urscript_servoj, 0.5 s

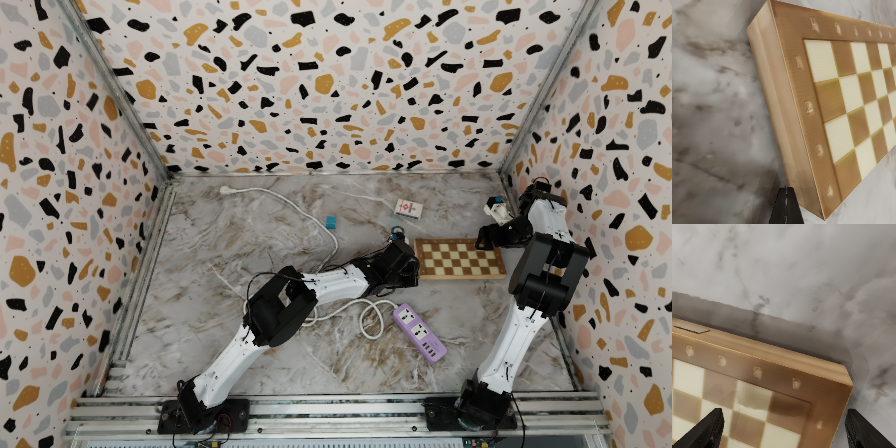R joints -25 129 105 -62 -17 -35, 430 -447 45, 18 23 -96, 20 -96 -19, 80. L joints -55 141 103 -5 5 -50, 352 -221 17, 35 -64 -68, -24 -77 60, 0. Camera -122 -4 964, 57 0 -82, -1 -100 -1
servoj([-0.4370, 2.2564, 1.8285, -1.0736, -0.2911, -0.6035]) # right
rq_move(42) # right
servoj([-0.9661, 2.4673, 1.7987, -0.0888, 0.0788, -0.8785]) # left
rq_move(255) # left

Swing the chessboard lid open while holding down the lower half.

servoj([-0.4243, 2.2562, 1.8150, -1.0697, -0.2910, -0.5954]) # right
servoj([-0.9661, 2.4673, 1.7987, -0.0836, 0.0724, -0.8845]) # left
